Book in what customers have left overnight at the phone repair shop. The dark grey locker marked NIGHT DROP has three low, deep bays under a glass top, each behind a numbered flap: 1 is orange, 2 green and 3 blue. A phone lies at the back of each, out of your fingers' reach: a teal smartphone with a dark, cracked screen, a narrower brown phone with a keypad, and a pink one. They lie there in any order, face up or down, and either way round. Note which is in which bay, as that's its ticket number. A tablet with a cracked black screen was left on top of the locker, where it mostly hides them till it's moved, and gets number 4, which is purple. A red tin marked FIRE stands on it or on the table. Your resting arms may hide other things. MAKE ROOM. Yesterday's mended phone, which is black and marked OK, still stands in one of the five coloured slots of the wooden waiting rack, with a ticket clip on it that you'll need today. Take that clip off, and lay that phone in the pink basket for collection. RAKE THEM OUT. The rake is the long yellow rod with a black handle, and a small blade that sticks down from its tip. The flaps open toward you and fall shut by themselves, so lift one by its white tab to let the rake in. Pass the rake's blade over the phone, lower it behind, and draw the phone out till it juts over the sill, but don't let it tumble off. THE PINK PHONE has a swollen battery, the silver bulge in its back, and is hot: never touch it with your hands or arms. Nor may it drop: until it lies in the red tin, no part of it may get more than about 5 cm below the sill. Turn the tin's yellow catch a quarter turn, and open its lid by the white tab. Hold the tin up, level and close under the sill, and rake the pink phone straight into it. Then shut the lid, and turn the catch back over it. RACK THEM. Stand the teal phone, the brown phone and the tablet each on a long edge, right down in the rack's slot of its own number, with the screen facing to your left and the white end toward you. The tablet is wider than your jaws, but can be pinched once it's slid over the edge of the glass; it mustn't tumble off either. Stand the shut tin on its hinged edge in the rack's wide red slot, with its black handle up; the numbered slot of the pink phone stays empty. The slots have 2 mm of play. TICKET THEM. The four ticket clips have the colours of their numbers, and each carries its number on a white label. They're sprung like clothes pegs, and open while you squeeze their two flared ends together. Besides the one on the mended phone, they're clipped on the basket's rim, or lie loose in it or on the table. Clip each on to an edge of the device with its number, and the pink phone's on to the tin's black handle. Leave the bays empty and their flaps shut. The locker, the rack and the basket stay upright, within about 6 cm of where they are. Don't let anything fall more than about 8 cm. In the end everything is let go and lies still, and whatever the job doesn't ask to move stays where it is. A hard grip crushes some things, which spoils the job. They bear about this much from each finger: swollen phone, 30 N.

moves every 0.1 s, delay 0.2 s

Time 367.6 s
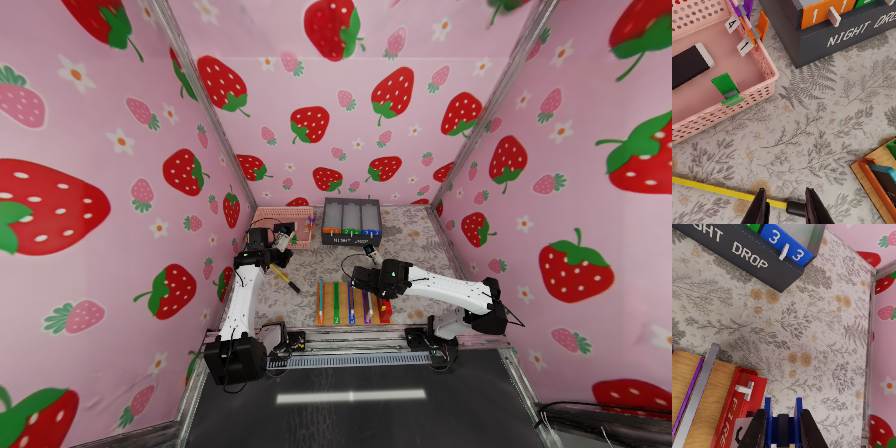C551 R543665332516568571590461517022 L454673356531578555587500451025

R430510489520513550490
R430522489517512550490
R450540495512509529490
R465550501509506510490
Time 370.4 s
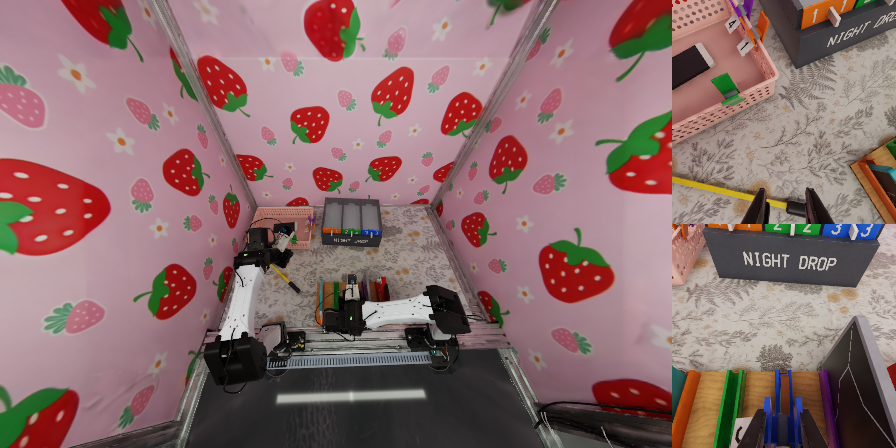C551 R518693325504553585600495499022 L454673356531578555587500451025

R500515497499499494490
R500513497499499495490
R500511497499499495490
R500508497499499496490
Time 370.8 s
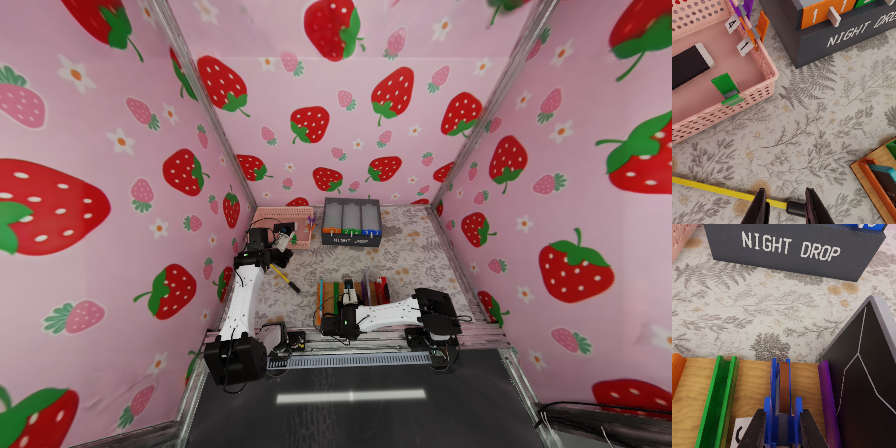C551 R519700324506552585599487501022 L454673356531578555587500451025

R500504498
R500503499
R500503499498500499524
R500503499498500499524
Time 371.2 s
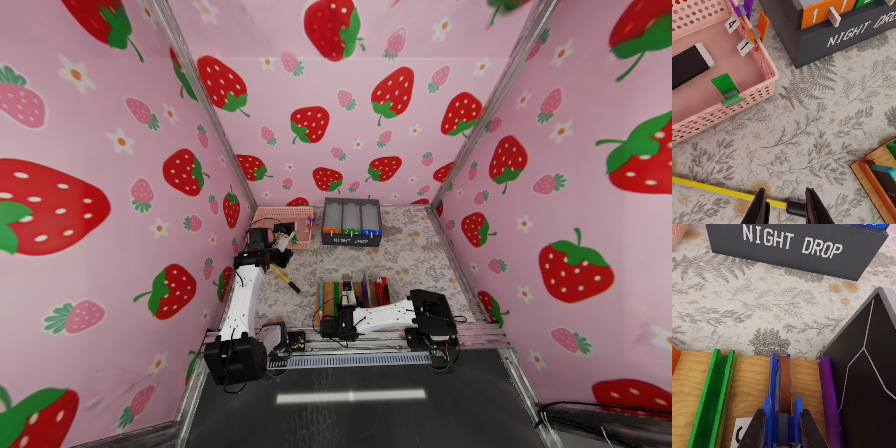C551 R518701323507552585599485501022 L454673356531578555587500451025

R500502499498500499517
R500502499
hold
hold
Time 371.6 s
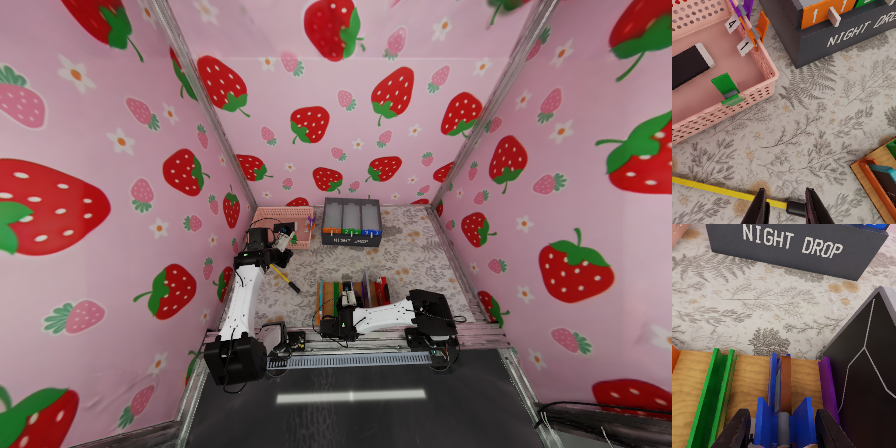C551 R518701323507552585599485501045 L454673356531578555587500451025

R498491482498494503500
R496480465498488506500
R497480468499489506500
R499482482499494506500
R502489498499499503500
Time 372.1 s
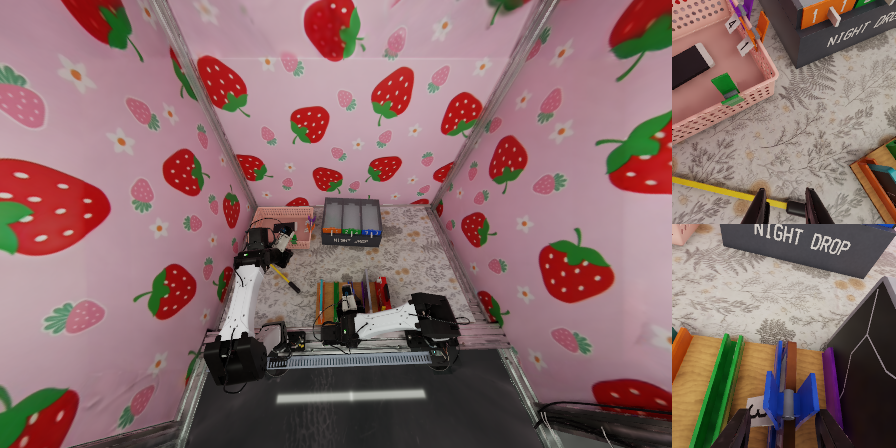C551 R517699314497553585598487512045 L454673356531578555587500451025

R505495504
R505495504
R505495504
R504495503
R502495501
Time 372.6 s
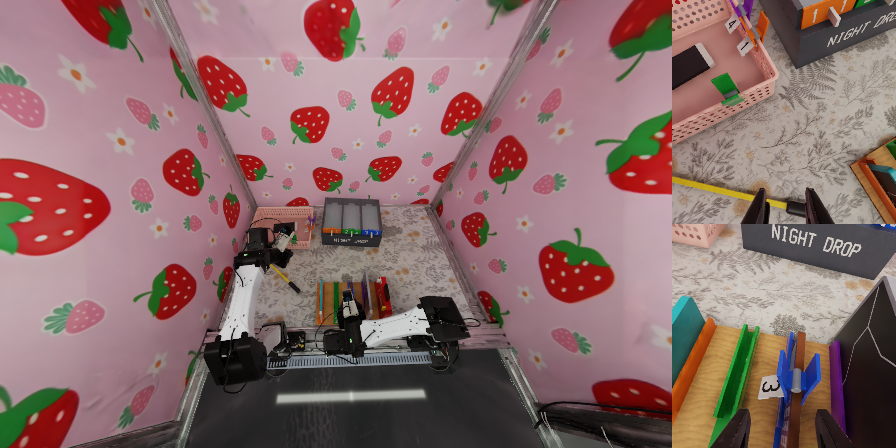C551 R517698314495553585599489513045 L454673356531578555587500451025

R501497500
hold
hold
hold
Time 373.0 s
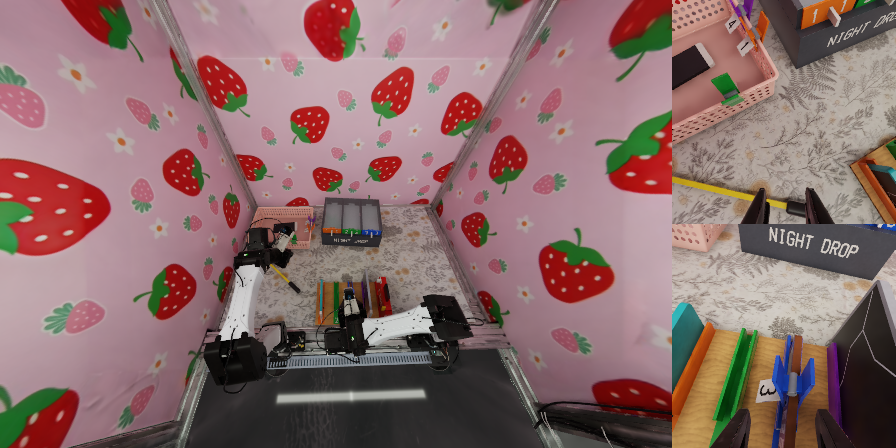C551 R517696314495553584599490512045 L454673356531578555587500451025

R502480491 L507506520495495500533
R503460481499501499500 L514511540490491501533
R511452485494504496500 L519515557487486502518
R521454491489507493500 L519516563487482503500
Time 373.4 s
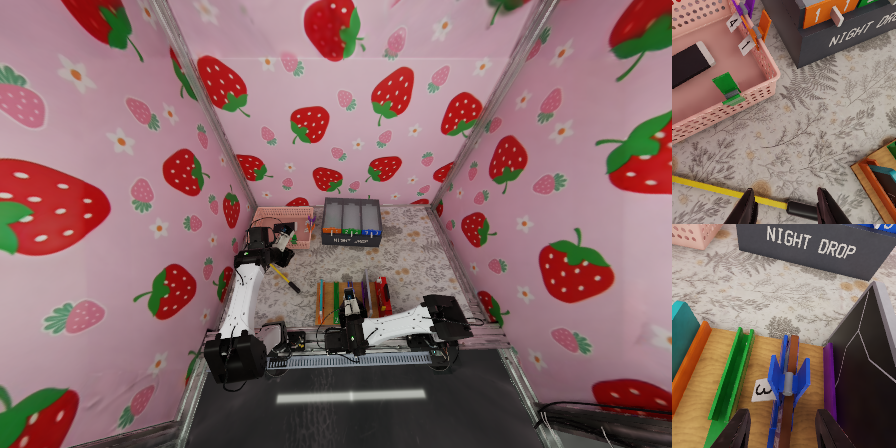C551 R518693313497554584598487512045 L456674360530580551588497452057

R536471505483509488500 L515514563489479504500
R543485513480510485500 L514513562490478505500
R544494518477508486500 L514516559489477506500
R541496517475505488500 L514518556489478507500
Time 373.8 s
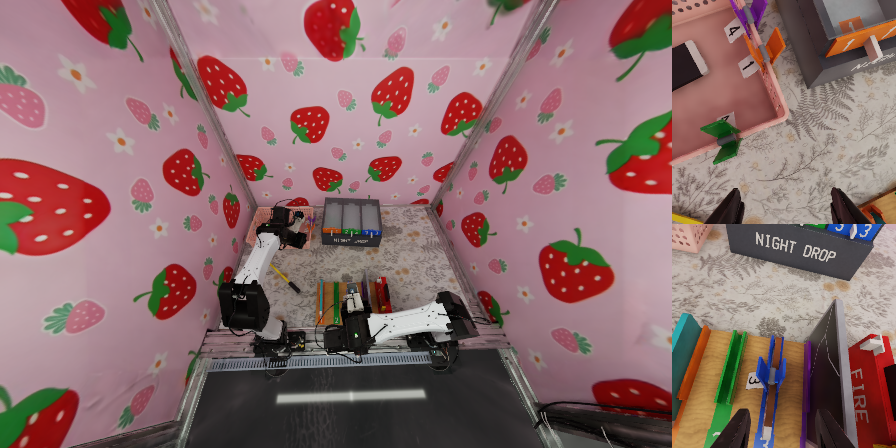C551 R524681313506564577598483506045 L463679382521587544594495465058

R539497517474501493500 L512518546490480508500
R539499518473498495500 L509518536490482508500
R542501520473495499500 L505516520491485507500
R540502521473492503500 L502513512492488506500
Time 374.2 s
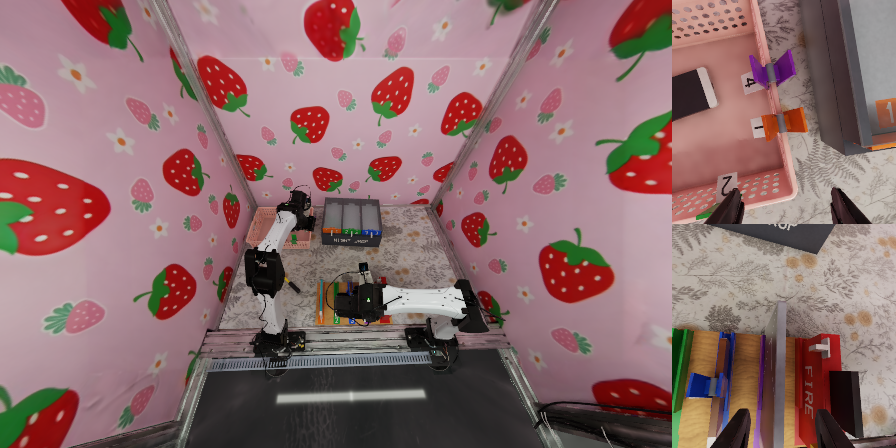C551 R539679322518579558597477502045 L469683402510591540598497481058

R539502524476487509500 L499512502493491505500
R536500527479483514500 L499511499494493504500
R534499530486478518500 L500510495495495503500
R531498534493474521500 L501510495496497503500
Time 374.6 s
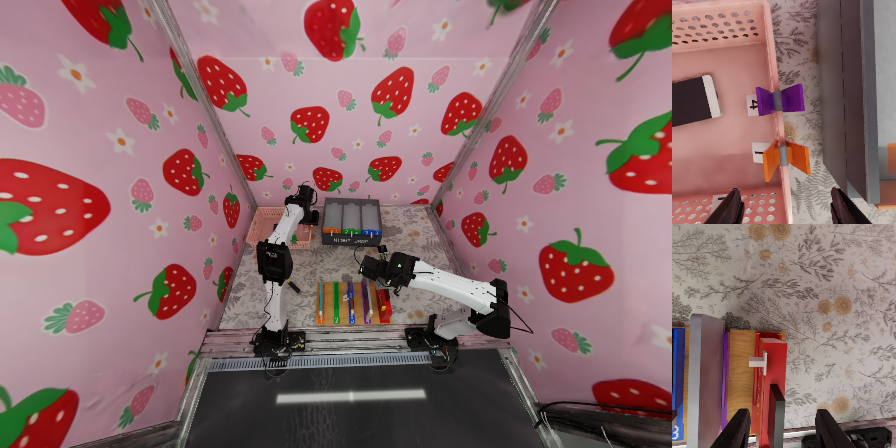C551 R558678332514592537598483507045 L470685408504592538599500489058

R528497536502471521500 L501509495496498502500
R525495540509469521500 L501508496497498502500
R521492544518467518500 L501508496497498502500
R520489547524467516500 L502508497497498502500
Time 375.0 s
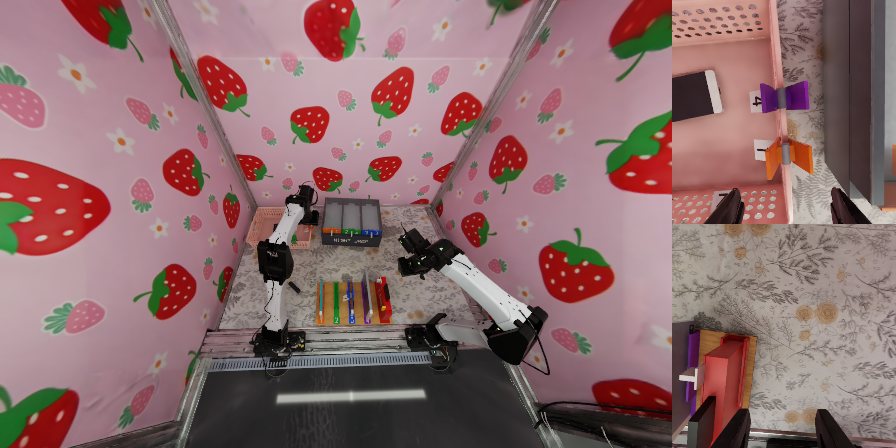C551 R577678341493595530598501518045 L469685407503593537600500491058

R514488544527470511500 L502508497497499502500
R510485542529473507500 L501506498
R502484535526477504500 L500502498
R499484530522481503500 L499499500
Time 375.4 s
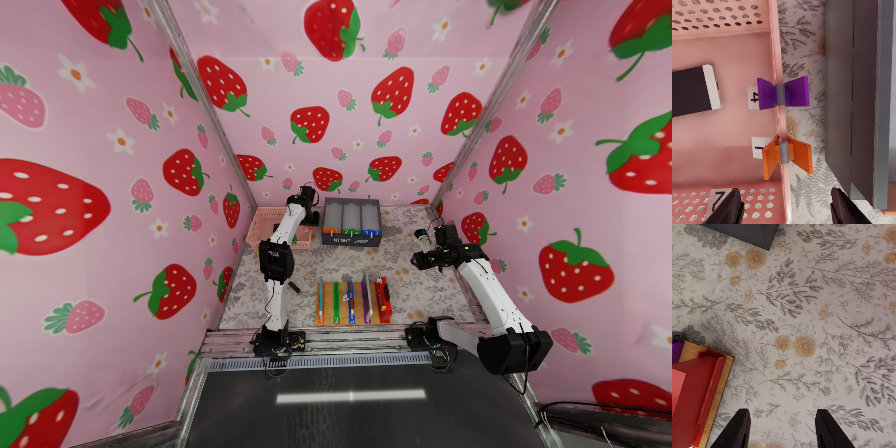C551 R589678350477588542593507536045 L470687406501594534600502492058

R496485525518486503500 L499498501
R495487521514490503500 L500498501
R494489517511493503500
R494489515509495503500
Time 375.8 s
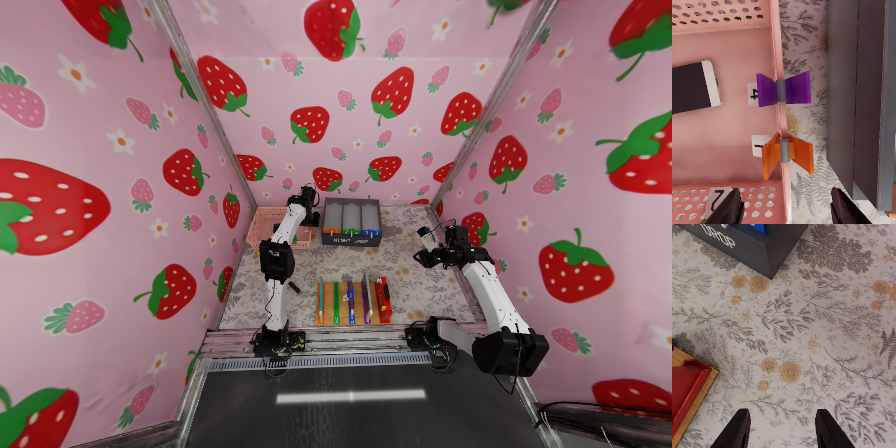C551 R591677355471582550588502548045 L470687406501594534600502492058

R494491513508496503500
R494491512507496503500
R494492512506497503500
R494491512506497503500
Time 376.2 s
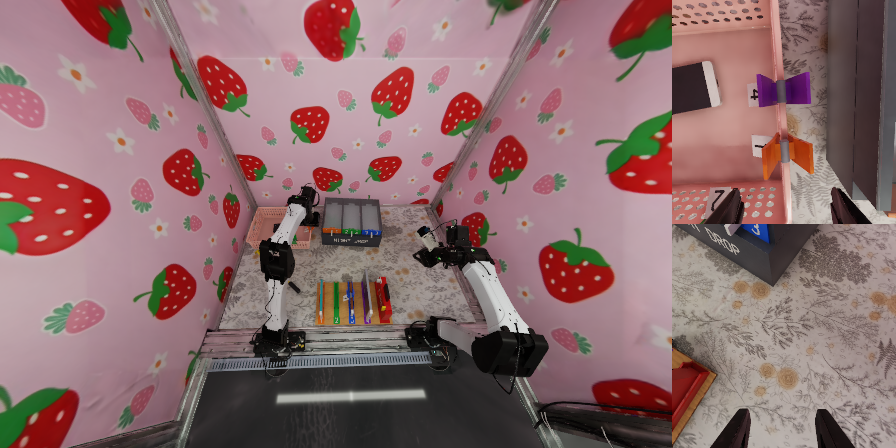C551 R591676356469580551587501550045 L470687406501594534600502492058

R495492511506498502500
R497495508504499502500
R498497506
R499499503
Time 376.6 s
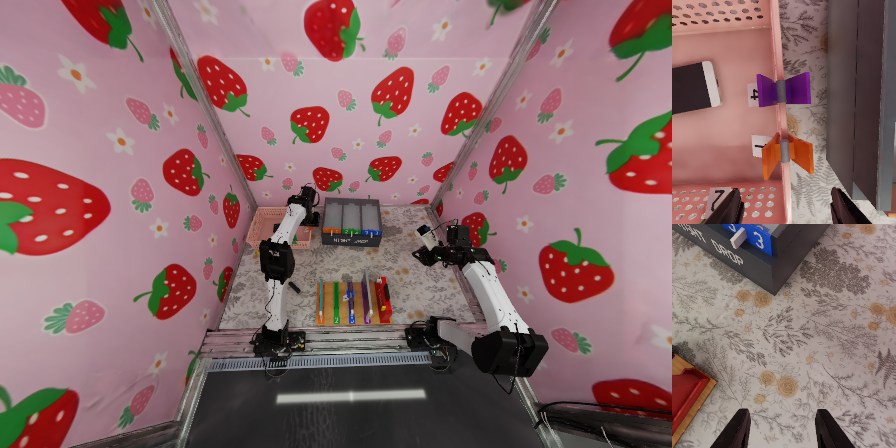C551 R590674358467577554586501552045 L470687406501594534600502492058

hold
hold
hold
hold
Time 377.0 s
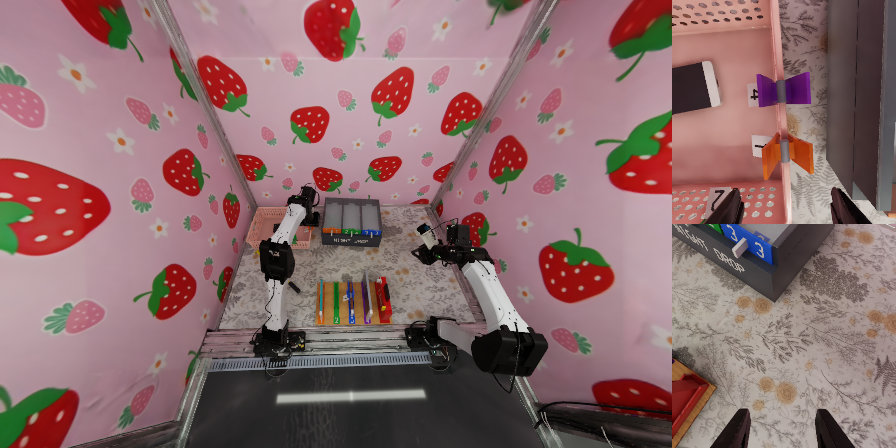C551 R589674359466576555585501552045 L470687406501594534600502492058

hold
L501510505504499501500
L503522510508497502500
L502528511506497502500
L502520513505497502500
L501503516507497500500
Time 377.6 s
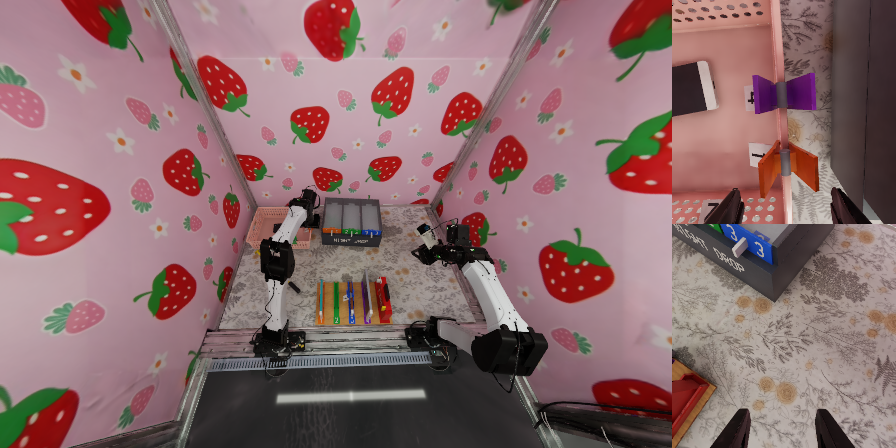C551 R589674359466576555585501552045 L470696406498594533600504493058

L500504513504498500500
L500506507
L499507504
L499505503
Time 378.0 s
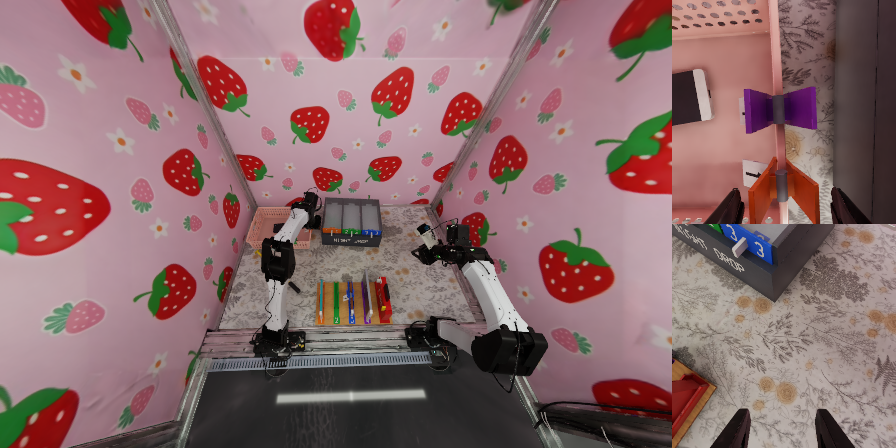C551 R589674359466576555585501552045 L471696410498592538600504494058

L499503503
L499503503501498501460
L499503503501498501460
L499503502500499500476
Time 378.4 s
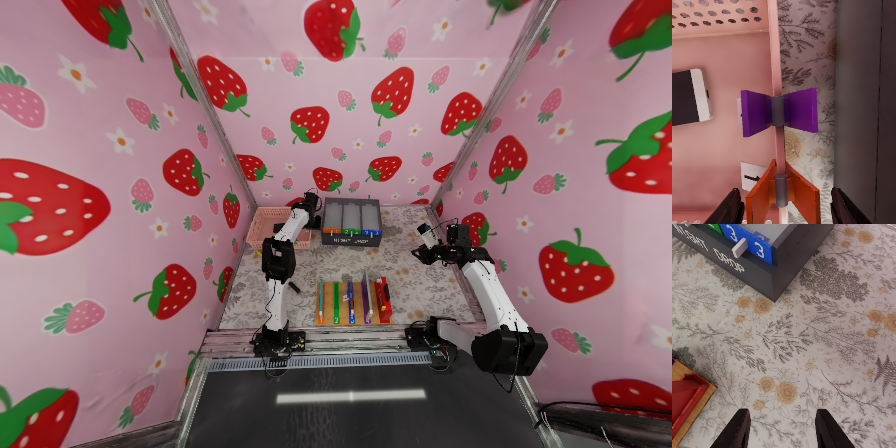C551 R589674359466576555585501552045 L471696410498592538600505494040

L500504500499499500494
L500504500499500500494
L500504499499500500494
L500496498501500500504
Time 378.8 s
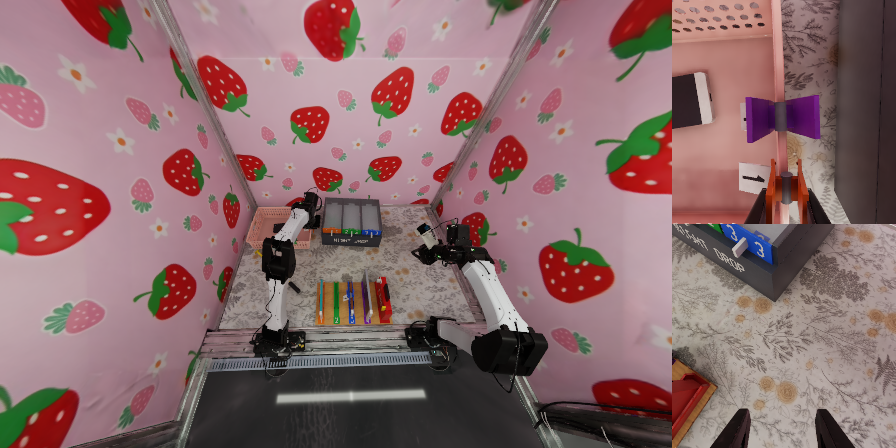C551 R589674359466576555585501552045 L470696411497592539600505495022

L501489498502500499500
L501473497506500499500
L502456497509501498500
L501457497509501498500
L501459497509501498500
L501465497507501498500
L501472497506501499500
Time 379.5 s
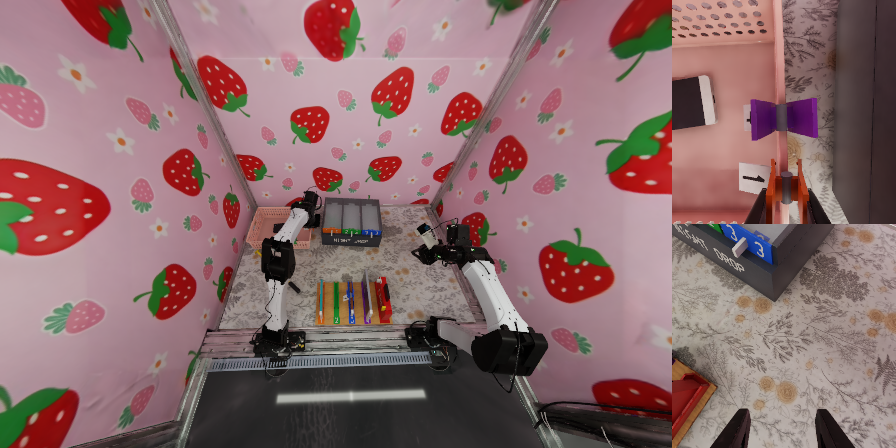C551 R589674359466576555585501552045 L471692411498591542600504496022

L501476497505501499500
L502476497505501499500
L501478497505501499500
L501484497503501499500
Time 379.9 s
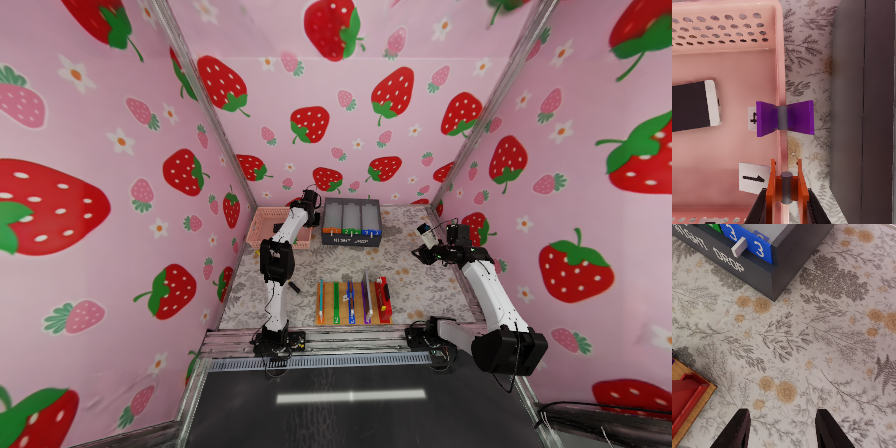C551 R590674359466577555585501552045 L471689411498590544600504496022

L500495498
L500505499
L500509499
L501508499
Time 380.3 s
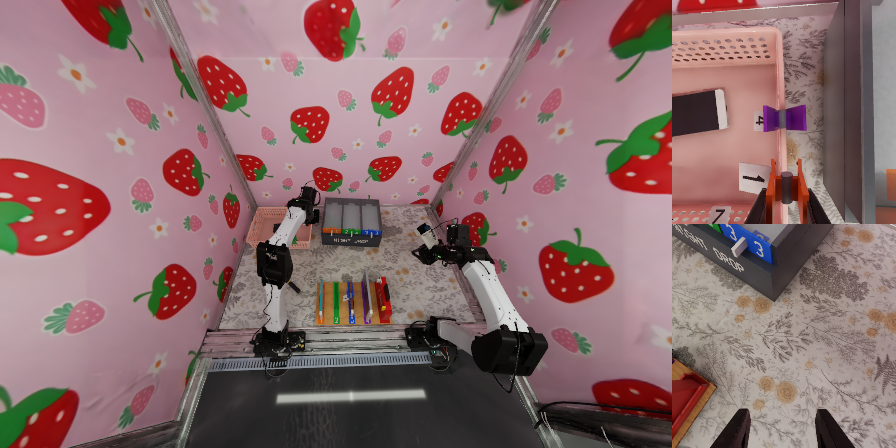C551 R590674359466577555585501552045 L471683410499587548600503496022

L500507500
L501506500
L501506500
L501506500
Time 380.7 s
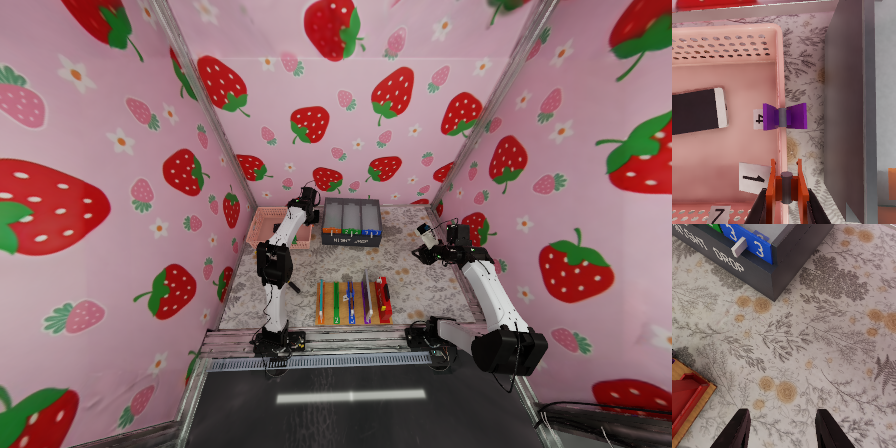C551 R590674359466577555585501552045 L471684410499588548600503496022

L500506500
L500505500
L502491486499500500500
L505476473499499499500
L507475459499499497500
L508468452502498495500
L506468450505497494500
L506473454506496494500
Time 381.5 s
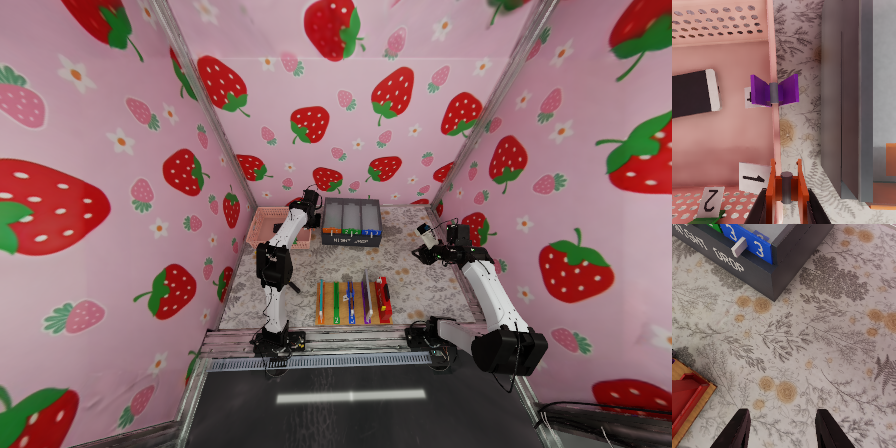C551 R590674359466577555585501552045 L473684400500591542600503494022

L508479458506495494500
L508483461505495493500
L508484461505495493500
L506483461506495493500
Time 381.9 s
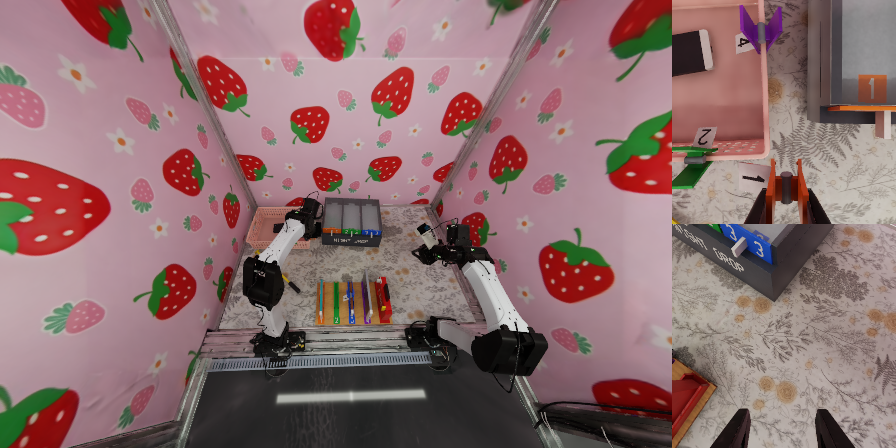C551 R590674359466577555585501552045 L476681384503591542600499494022

L507482460506495493500
L507483460506495493500
L506484460505494494500
L505487459504494494500
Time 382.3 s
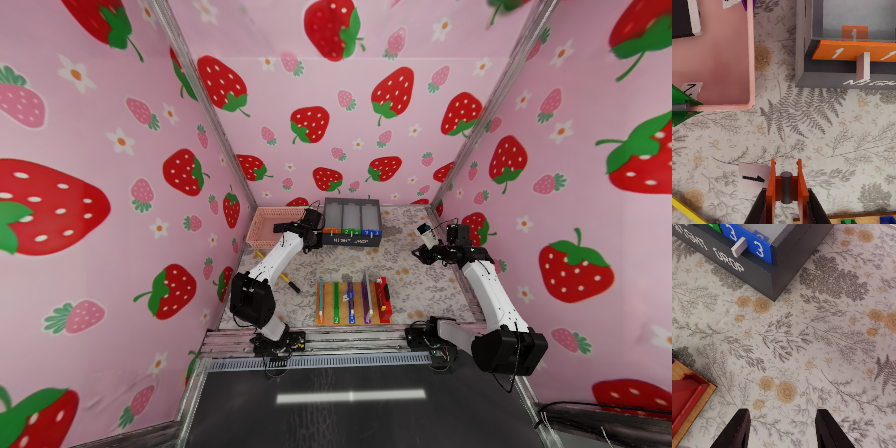C551 R590674359466577555585501552045 L479680370507590543600495495022

L504488458504494494500
L502490456503493495500
L501491456502493495500
L500492456502493495500
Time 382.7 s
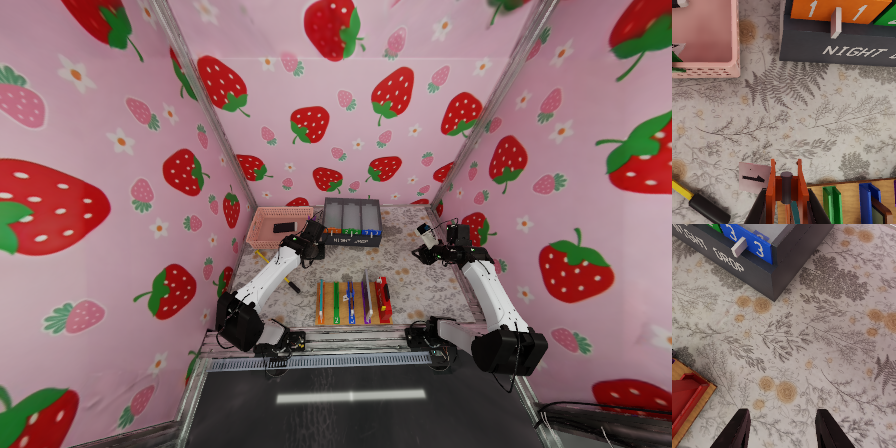C551 R590674359466577555585501552045 L482679356511589545599490495022

L499494456501492496500
L498495455501492496500
L497504462501492497500
L495511470501492498500
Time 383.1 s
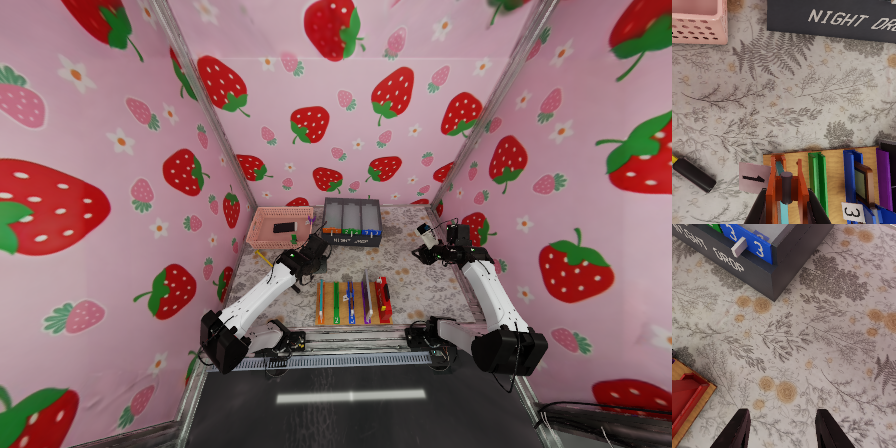C551 R590674359466577555585501552045 L486678341515588545599485495022

L493515479500492498500
L494512486501492498500
L495505493503493498500
L498502499503494499500
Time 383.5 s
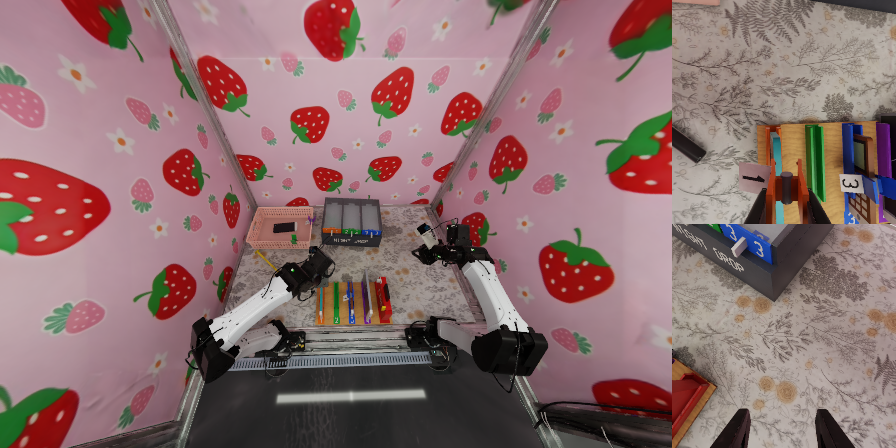C551 R590674359466577555585501552045 L486684331515590542599485498022

L498502504502495500500
L498503505502495501500
L498506505501496502500
L497506504500496502500
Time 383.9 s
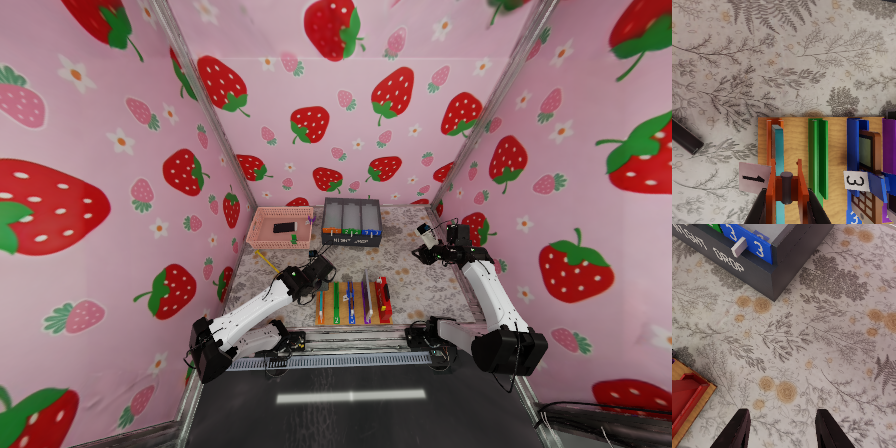C551 R590674359466577555585501552045 L486686330514590542599485500022

L498506504500497502500
L498506504500497503500
L497503504501497502500
L497501503502497501500
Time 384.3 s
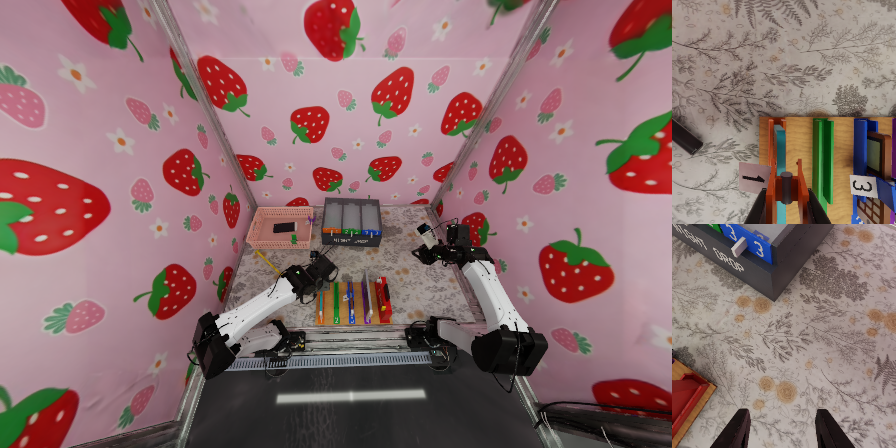C551 R590674359466577555585501552045 L487689331511591540599488501022

L496498503503497500500
L496497503503497500500
L496496503503497500500
L496496503503497500500
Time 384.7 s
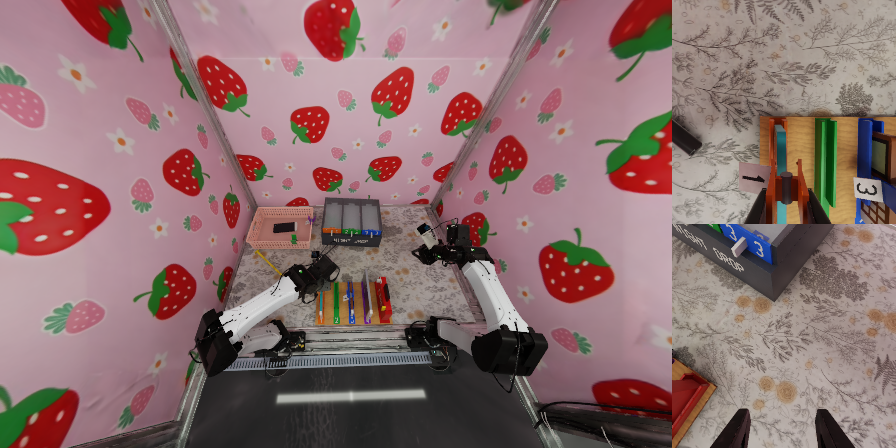C551 R590674359466577555585501552045 L487690331510592539599489501022

L497496502502497500500
L498497501
L498497500
L499497500
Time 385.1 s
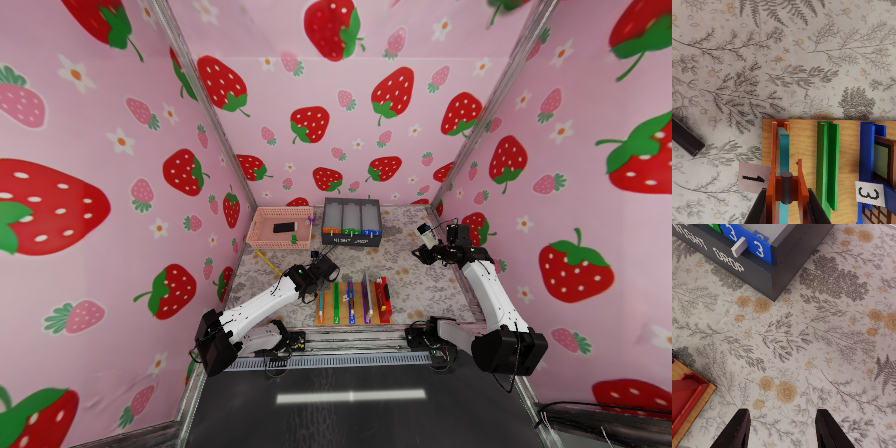C551 R590674359466577555585501552045 L486690331508591540599490503022

hold
hold
hold
hold
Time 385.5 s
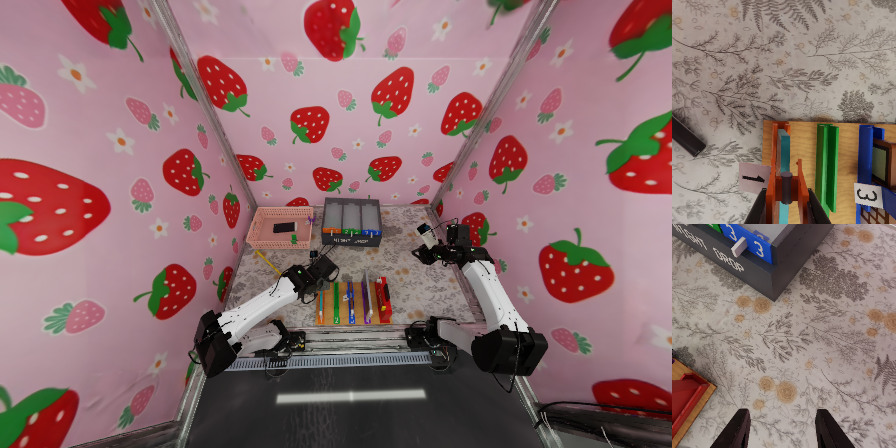C551 R590674359466577555585501552045 L486689331509591541599489504022

hold
L501499500
L502502500
L502506501498500502500
L503510502497500503500
L503514502495500505500
L504515503495500505500
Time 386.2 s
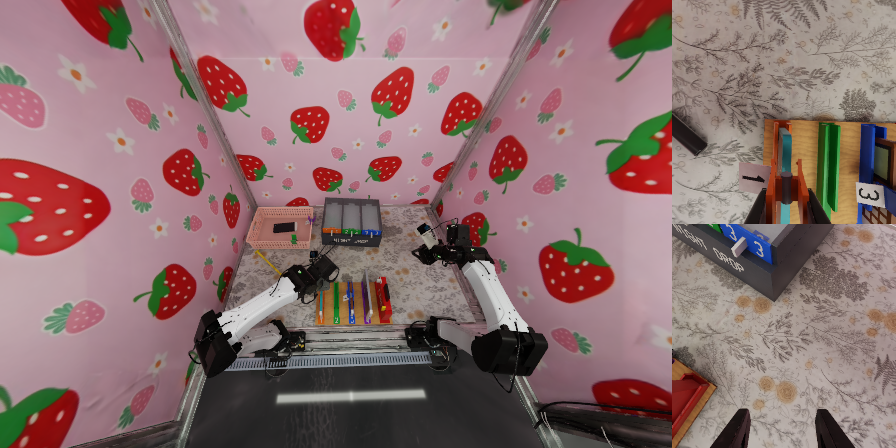C551 R590674359466577555585501552045 L486690331507591540599491504022

L504514504495500505500
L504510504496500503500
L504506504498500502500
L505501504
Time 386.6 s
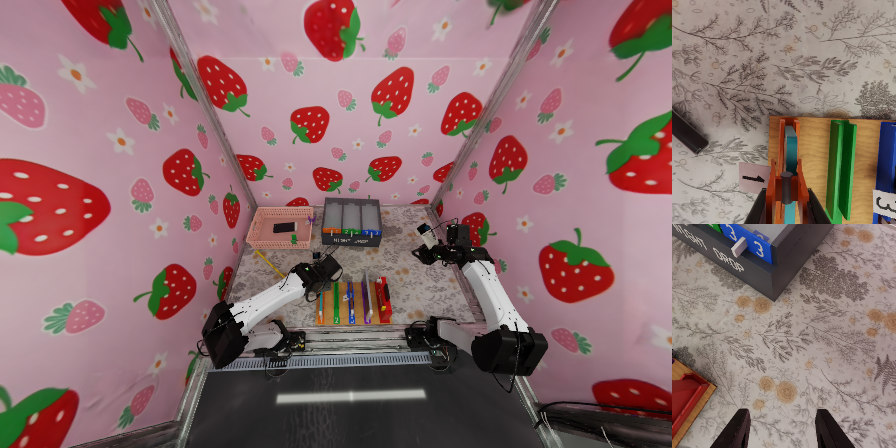C551 R590674359466577555585501552045 L486696331501594534600498504022

L505499504
L504498504500500499525
L504498504500500499525
L504498504500500499515
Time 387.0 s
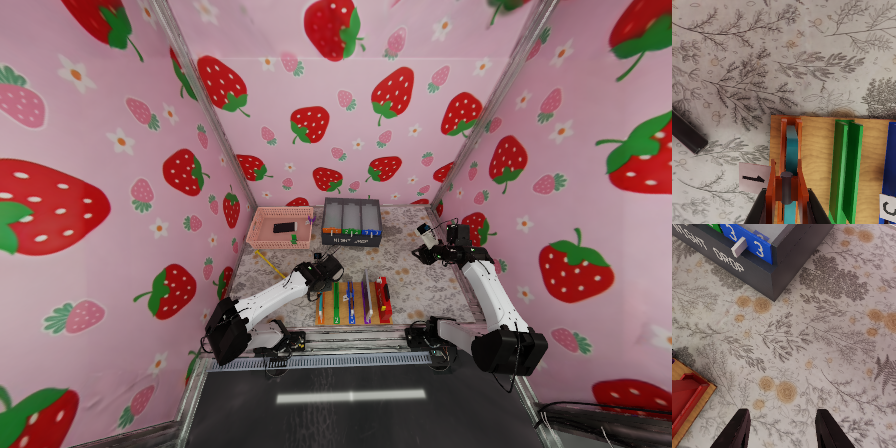C551 R590674359466577555585501552045 L486696331500594533600499504031

L503499502
L502500501
hold
L501491497503502496500
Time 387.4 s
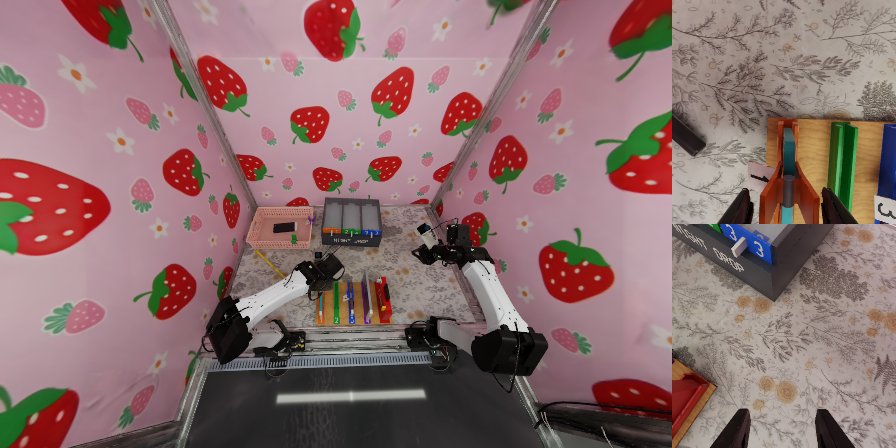C551 R590674359466577555585501552045 L487696332500594534600498504046

L502481493506503492500
L501472490509504489500
L500469487511505487500
L499483489507504492500
L497497492502502498500
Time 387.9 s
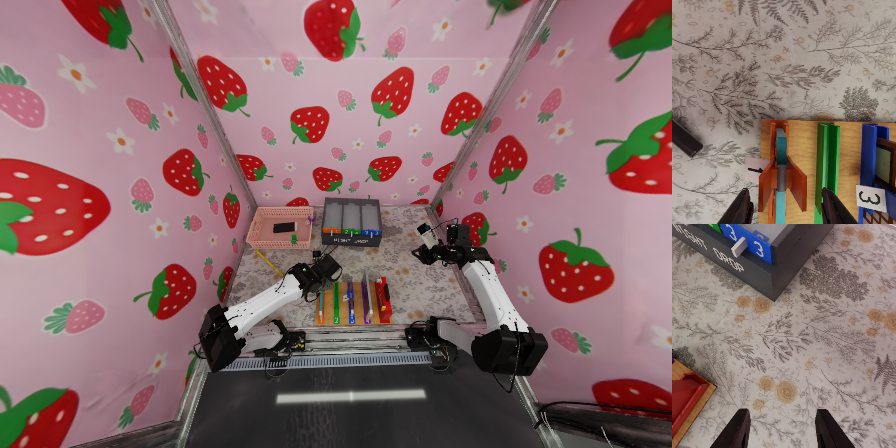C551 R590674359466577555585501552045 L488687331511590543599487501046

L497508495
L497510495498501503500
L497509495
L496509495
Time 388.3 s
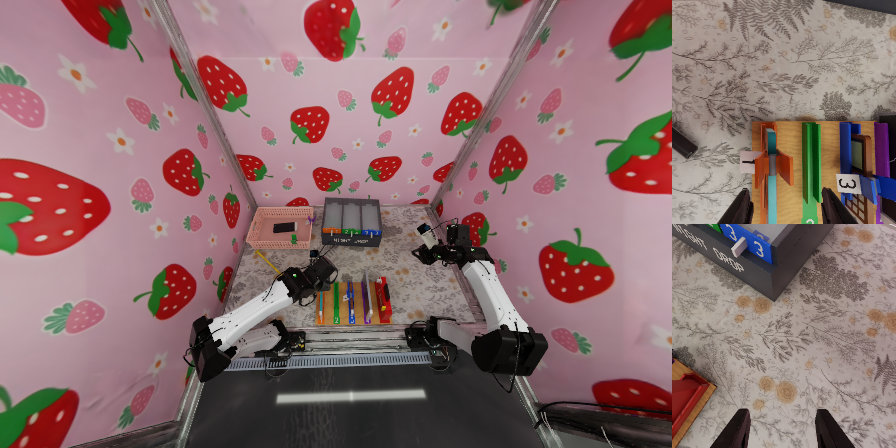C551 R590674359466577555585501552045 L488684330515588545599483499046

L496507496
L498503498
hold
hold
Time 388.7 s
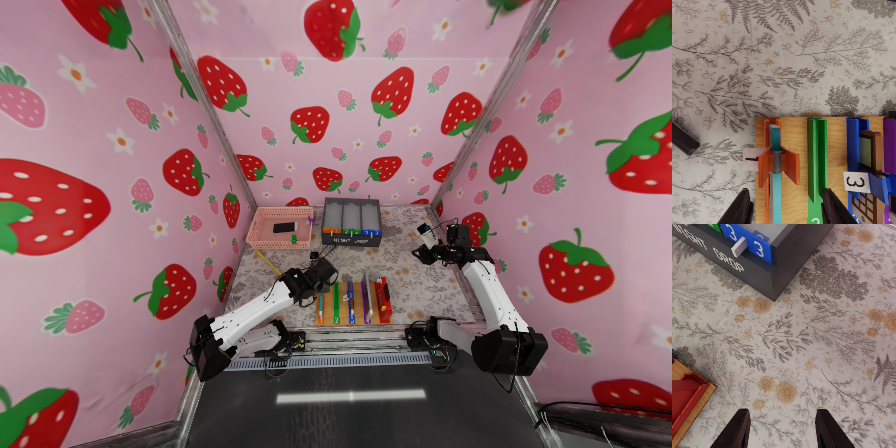C551 R590674359466577555585501552045 L487687329514589544599485499046

hold
L488499518497488497512
L477499535493476495512
L470498550490466493507
L474495554489464491500
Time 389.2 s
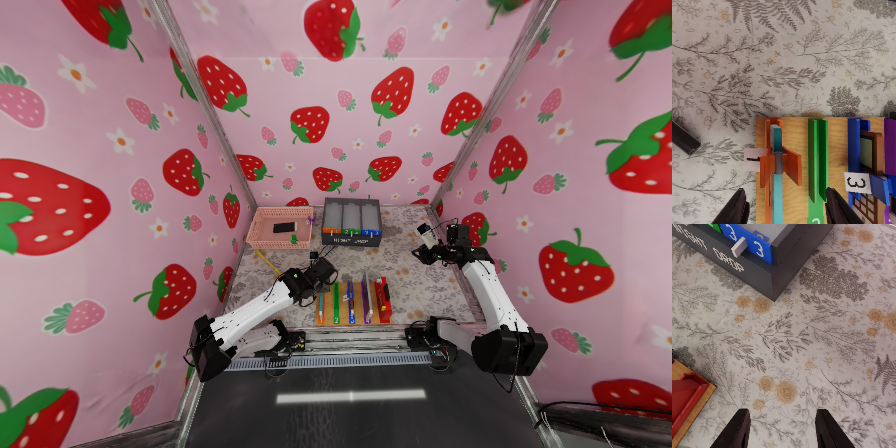C551 R590674359466577555585501552045 L483687333510590543598485509057

L477494553490465488500
L476494552490464488500
L475496551490463488500
L475496550490462488500
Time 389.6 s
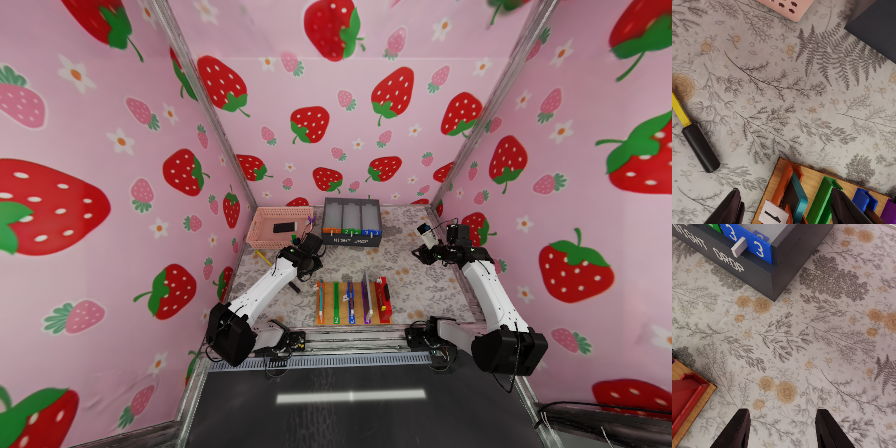C551 R590674359466577555585501552045 L473687351500594535586482548058

L474498549490461488500
L473498547490460488500
L472499547490459488500
L472500545490459488500
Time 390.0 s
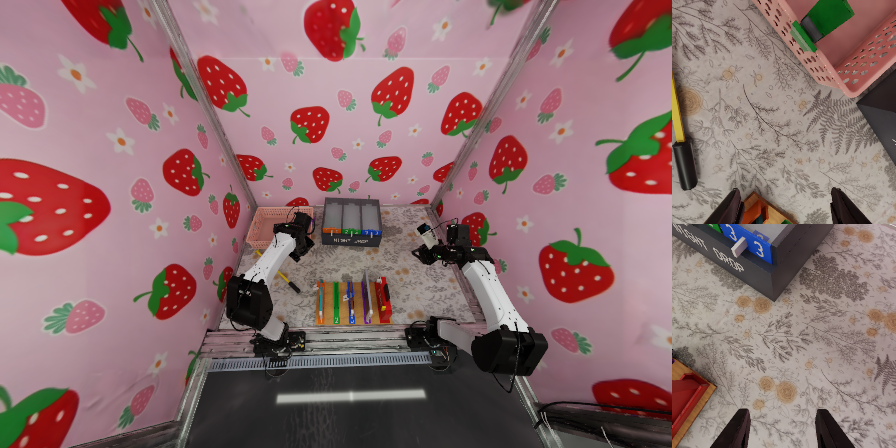C551 R590674359466577555585501552045 L463686369497596527558479578058

L475502538490462489500
L479503530490466490500
L485504517490474491500
L489504509491480493500
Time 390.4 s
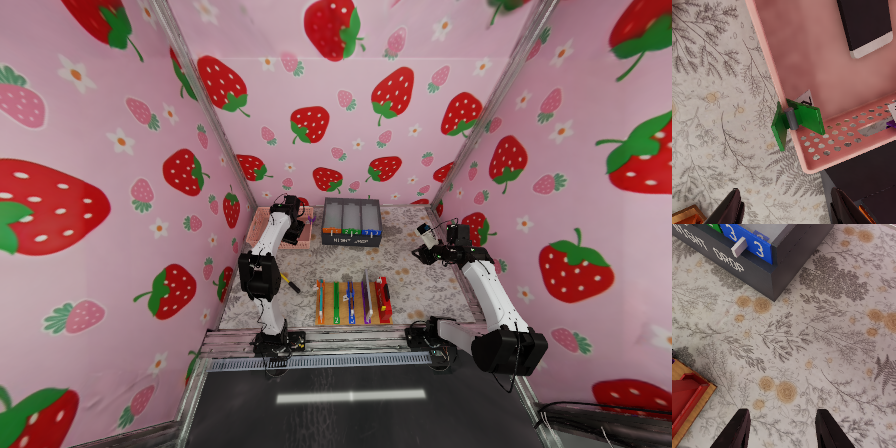C551 R590674359466577555585501552045 L454685386498598522523479595058

L493504502492486495500
L496504500494490496500
L498505498495493497500
L498506498495495497500
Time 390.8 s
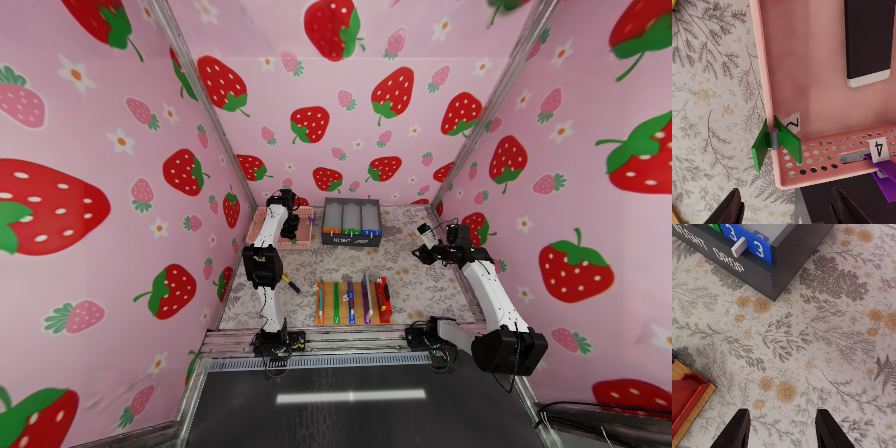C551 R590674359466577555585501552045 L452684390499598518508482598058

L498506499496496497500
L498506500497497497500
L497506500497497498500
L498505500497497498500
